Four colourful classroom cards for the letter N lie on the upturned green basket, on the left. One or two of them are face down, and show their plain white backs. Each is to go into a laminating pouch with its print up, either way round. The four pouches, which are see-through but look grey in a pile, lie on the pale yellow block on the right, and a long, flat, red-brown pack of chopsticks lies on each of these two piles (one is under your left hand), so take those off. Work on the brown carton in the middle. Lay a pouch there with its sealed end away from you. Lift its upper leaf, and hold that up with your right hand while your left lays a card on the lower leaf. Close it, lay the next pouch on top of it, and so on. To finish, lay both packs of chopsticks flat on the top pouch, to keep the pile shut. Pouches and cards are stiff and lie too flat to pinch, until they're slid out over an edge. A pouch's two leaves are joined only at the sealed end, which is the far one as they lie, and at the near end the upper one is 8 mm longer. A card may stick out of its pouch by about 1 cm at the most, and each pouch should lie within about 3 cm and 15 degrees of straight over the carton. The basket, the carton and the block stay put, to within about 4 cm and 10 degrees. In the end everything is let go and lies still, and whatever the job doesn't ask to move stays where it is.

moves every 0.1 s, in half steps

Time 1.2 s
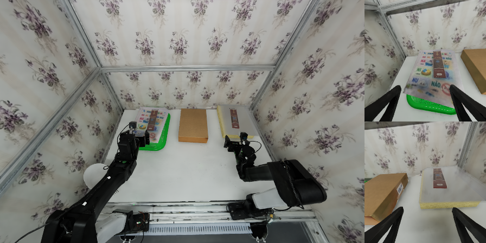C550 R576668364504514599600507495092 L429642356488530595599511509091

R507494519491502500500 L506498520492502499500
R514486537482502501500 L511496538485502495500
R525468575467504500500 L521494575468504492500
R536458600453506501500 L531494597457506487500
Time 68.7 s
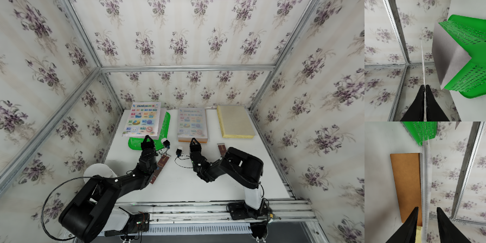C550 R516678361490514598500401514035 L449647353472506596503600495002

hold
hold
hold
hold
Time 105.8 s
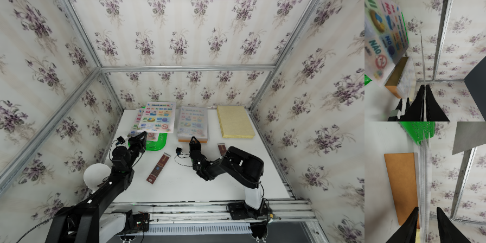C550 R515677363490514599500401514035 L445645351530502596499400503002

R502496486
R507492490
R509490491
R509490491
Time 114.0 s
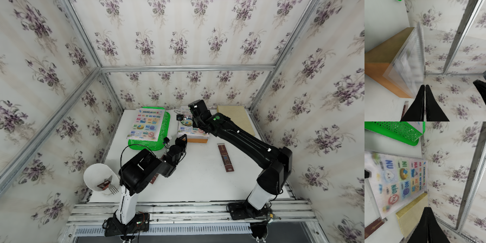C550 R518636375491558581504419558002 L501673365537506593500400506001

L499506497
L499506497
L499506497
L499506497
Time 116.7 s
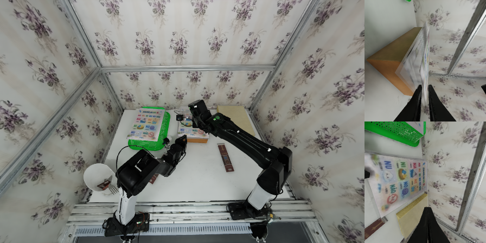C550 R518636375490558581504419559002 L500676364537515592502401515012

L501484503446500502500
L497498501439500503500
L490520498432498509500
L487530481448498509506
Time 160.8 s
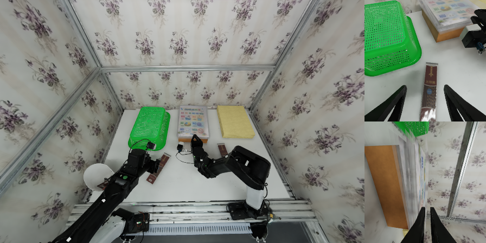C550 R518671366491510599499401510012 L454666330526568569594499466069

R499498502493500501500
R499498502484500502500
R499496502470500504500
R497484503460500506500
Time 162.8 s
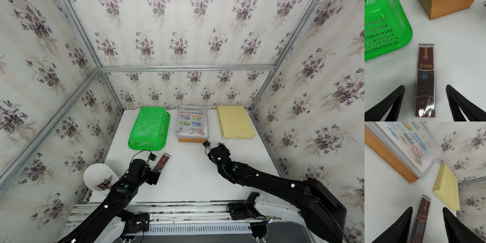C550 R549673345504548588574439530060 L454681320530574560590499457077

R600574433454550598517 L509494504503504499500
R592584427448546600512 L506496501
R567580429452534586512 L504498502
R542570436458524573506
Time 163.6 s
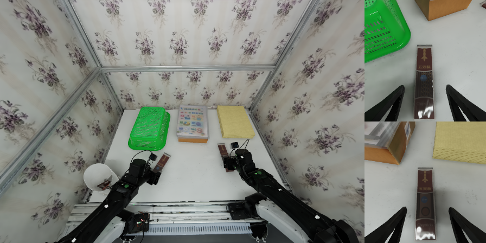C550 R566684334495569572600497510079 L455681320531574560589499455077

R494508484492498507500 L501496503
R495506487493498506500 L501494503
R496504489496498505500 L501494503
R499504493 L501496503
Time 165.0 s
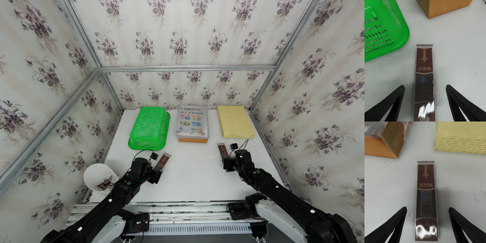C550 R567690334494574567600500509079 L456684322531575559589498455077

R496530549508500501495 L511542525505502498500
R494516543514498502495 L505538513505502498500
R491504535518496504490 L503530503507502499491
R492506527516496503493 L500530500507502499491
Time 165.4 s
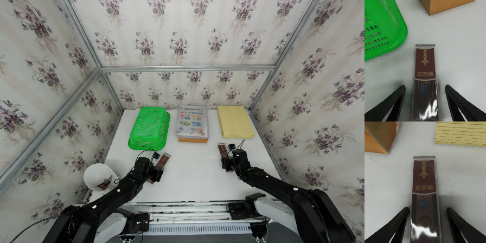C550 R567697337494574566600501508070 L457689325531574559589499455072

R493504521513498501500 L498526495504502500494
R494498517509498500500 L496518494
R496498509 L498510495
R498500505 L497512492
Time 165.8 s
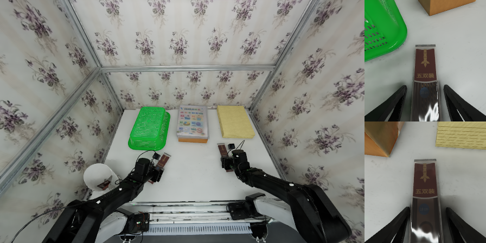C550 R566697338493572569600501509069 L457690326532572561589499454069

R498500505503498499465 L496516489497500501465
R498500505503498499465 L495518487497500501465
R498500504503498499482 L495516487497500501482
R499500502501498498488 L495516487
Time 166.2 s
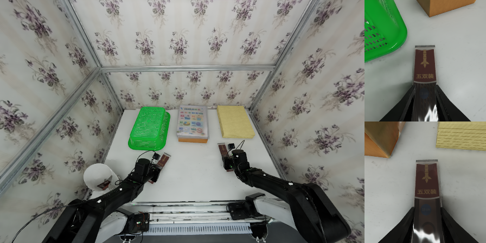C550 R566697339493572569600501509047 L457690326533571562589499454034

R499500502501498498488 L495516487
R499500502500500500488 L495516487495500502500
R500488500 L495502487494500504500
R502478501 L495490487492500503500
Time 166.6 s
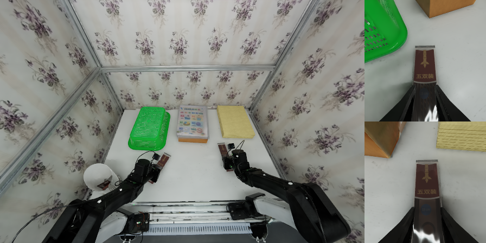C550 R566697339493572570600501510047 L457690325533571562589499454034

R500454500 L495468487492500503500
R499432502 L496444494
R499412508 L500422504
R499408506 L501414507
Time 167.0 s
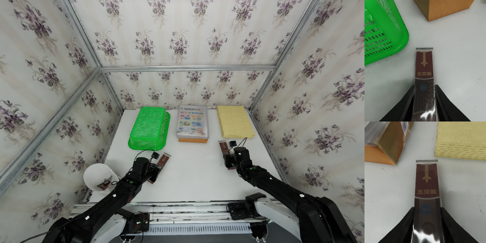C550 R566688340492570571600501509047 L457683325532572561589499454034

R501430498 L497430501
R503448493 L495448496
R503468493 L496468494
R502476495 L497478497
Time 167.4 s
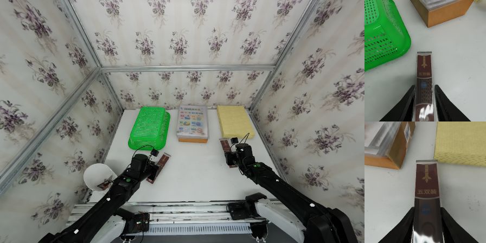C550 R566683339493572569600501509047 L457677324532574559589499454034

R500478500 L499480502
R500474504 L500476509
R498470510506500501490 L501472512507500499500
R498470510508500501490 L501470513508500497500
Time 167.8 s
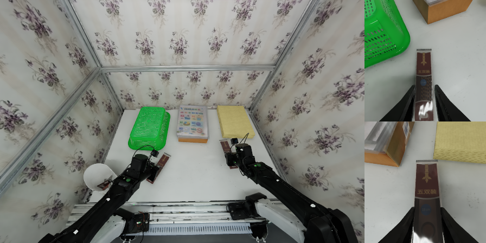C550 R566682338493574567600501509047 L457677323531575558589498454034

R497472512508500501490 L503472512508500497500
R499482506 L503482508
R499494502 L500492504
hold
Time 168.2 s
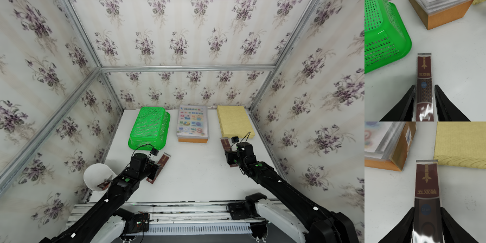C550 R566679339493571570600501510047 L457675324532573560589499454034

hold
hold
hold
hold
L498508495500500500515
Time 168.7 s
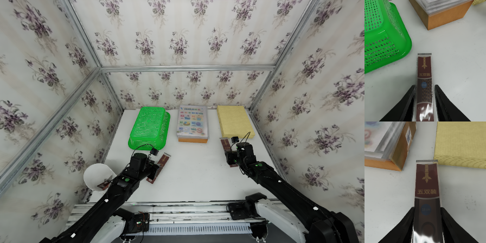C550 R566680339493572569600501510047 L457674324532573560589499454037

L496516489500500500515
L492524483500500500524
L491532476500500500516
L491538476497498501524
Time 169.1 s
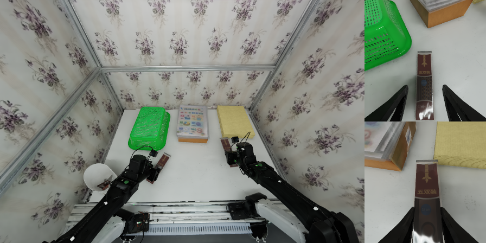C550 R566679339493572570600501510047 L456676322532573560589499454067

L493536477500498500516
L495526487500498500509
L497518492
L499510497
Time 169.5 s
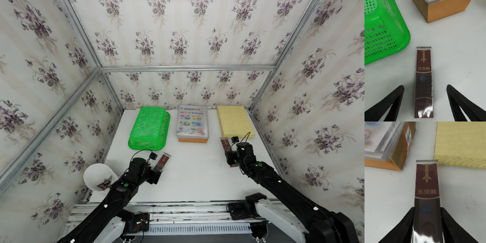C550 R566679339493572570600501510047 L456679320532574560589499454080

L499510497
L499510497
L499510497
L497510497
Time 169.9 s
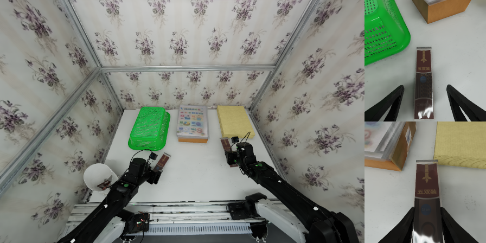C550 R566679339493572570600501510047 L456679320532573560589499454080

L497510497
L498504499
hold
hold
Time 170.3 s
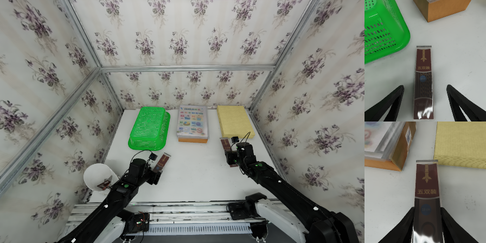C550 R566679339493572570600501510047 L455680320532573560589498455080

hold
hold
L504522515
L508542530
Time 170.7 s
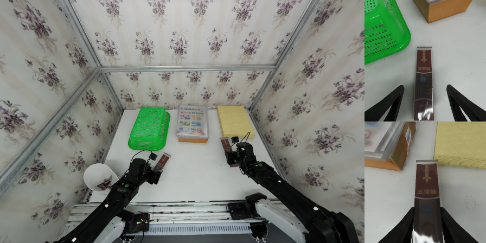C550 R566679339493572570600501510047 L456681321532573561589498455080

L509554533502502501495
L508552526503502499495
L508528521510502498490
L507514523512502497492
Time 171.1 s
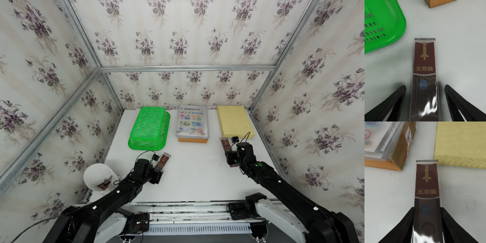C550 R566679339493572570600501510047 L456691323531576558589498455070

L506506516510502498500
L502502510507502499500
L502498505
hold
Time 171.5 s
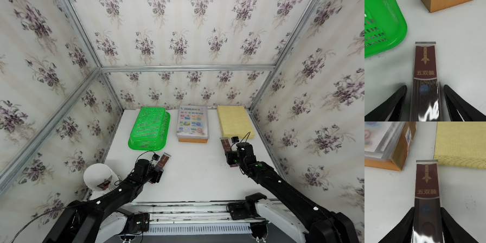C550 R566679339493572570600501510047 L457692325532573561589498455068

hold
L501504498
L501504498
L499504497
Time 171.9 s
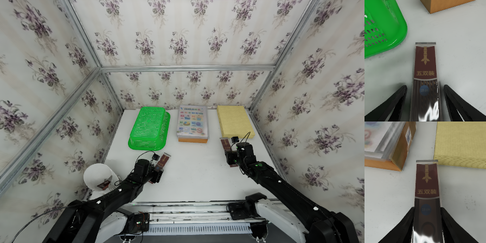C550 R566679339493572570600501510047 L457692325532573561589498455068

hold
hold
hold
L498502499499500502466
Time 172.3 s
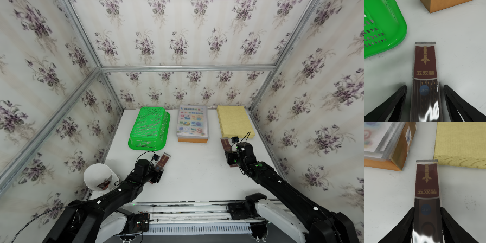C550 R566679339493572570600501510047 L457692325532573561589499455060

L498502499499500502466
L500502500500500500482
L500502500498500499489
L500502500498500499489
L500502500500500500489
L501478498
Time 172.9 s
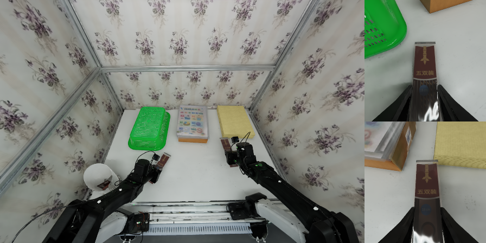C550 R566679339493572570600501510047 L457692325532573561589499454046

L498456499
L498434499
L501414507
L504408511
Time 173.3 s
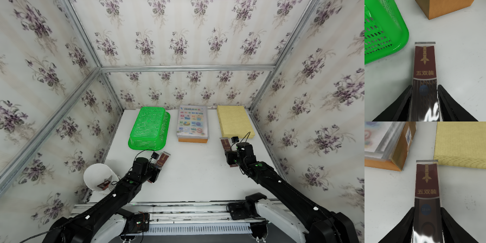C550 R566679339493571570600501510047 L457684324532573561589499454046

L502412505
L500442500
L498464499
L498482499
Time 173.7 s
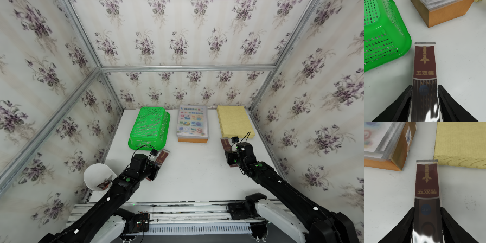C550 R566679339493571570600501510047 L457677324532574560589499454046

L498480504
L502474510
L503472512508500497490
L502470514508500497490
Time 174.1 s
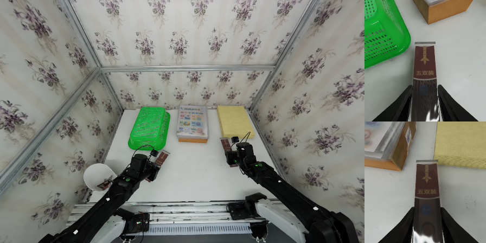C550 R566680339493571570600501510047 L456677323531575558589499454046

L503474512508500497490
L501486507
hold
hold
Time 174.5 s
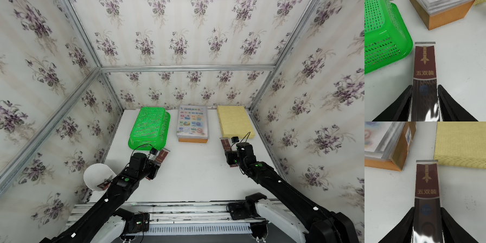C550 R566680339493571570600501510047 L456674325532573561589499454046

hold
R500474500 L503480499
R500446500 L503458499
R500420500 L502416501
R498404504 L502388501
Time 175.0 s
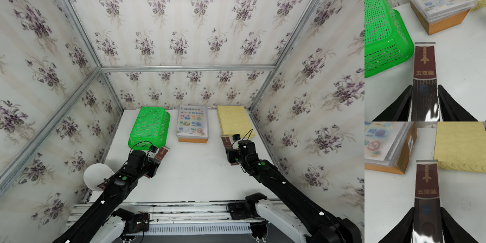C550 R566671340492570571600501510047 L457665326532571562589500454046

R502418505 L513398515496498500490
R505436504492500499490 L523428526490494502490
R508456517488506497490 L546480558486488502490
R508466532488510497490 L562510585485480504490
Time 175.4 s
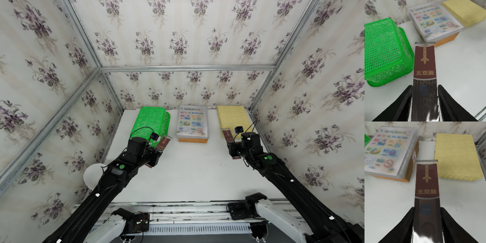C550 R565660343492568573599502510047 L461650332533570564589500454046

R509478552490514498490 L571520609488474503490
R512480565492518499490 L573504630498470499490
R515480575496522500490 L575486641508468497490
R515476579498522499490 L576482642511468496490
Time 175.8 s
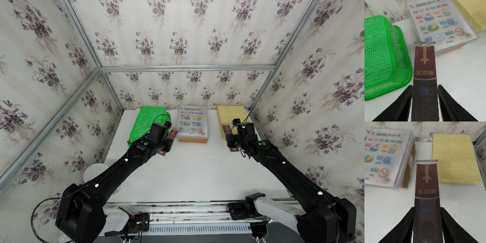C550 R565658354497572569600501504047 L475654353525576561593499463046

R516472582502522501490 L580486639508468497490
R516470586502522501490 L579494636505468498490
R516472575504522502490 L575502630503468499490
R516476562504518500490 L570510622499468502490
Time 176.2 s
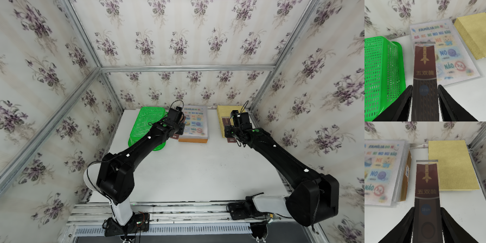C550 R565655366503572569600500496047 L489651377520572567597497474046

R515484535502514501490 L558524605496470505490
R514486522502510501490 L548536592493472506490
R514488513502508501490 L525562562490478507490
R513490510500508500490 L506580540490484508490
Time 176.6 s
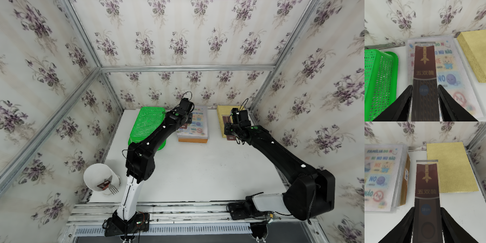C550 R566654369504572569600501493047 L499652393515570570599496483046

R511492509500506500490 L493586515489488510490
R511492509500506500490 L494574508492492507490
R510496507 L497556507496492505490
R506500501 L497550507498494504490
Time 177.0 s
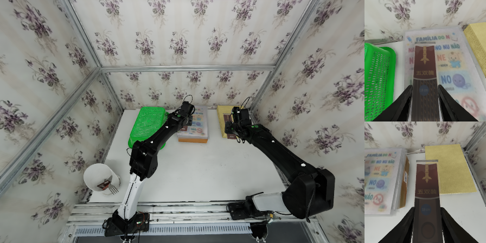C550 R567653370505571570600501491047 L499659394512573567599498484046

R503504499 L497546507498494504490
R502504496 L496548505498494505490
L496542505498494505490
L496540505498494504490
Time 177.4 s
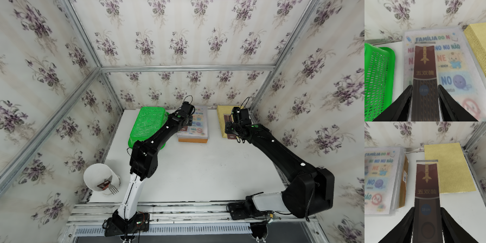C550 R567653370506572569600501490047 L499660395513573568599497484046

L494540504498494505490
L495540502498494505490
L495536502496494505490
L496524500498494504490
